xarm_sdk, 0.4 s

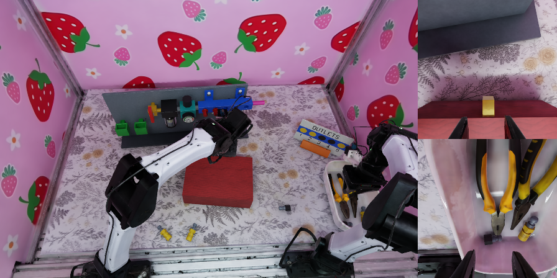R 194 -436 108, -15 1 -99, -9 -100 0, 40. L 363 -26 120, 44 -5 -90, -13 -99 0, 35. Camera -90 42 874, 55 -4 -84, -5 -100 1
right.set_servo_cartesian([194.1, -435.8, 107.7, 179.9, 8.7, -4.9])
right.set_gripper_position(365)
left.set_servo_cartesian([363.5, -26.1, 120.3, -179.7, -26.1, -7.8])
left.set_gripper_position(320)

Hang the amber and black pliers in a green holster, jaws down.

right.set_servo_cartesian([178.3, -441.3, 67.7, 179.7, 11.8, -2.2])
right.set_gripper_position(343)
left.set_servo_cartesian([362.7, -27.2, 118.2, -179.4, -25.6, -7.8])
left.set_gripper_position(330)
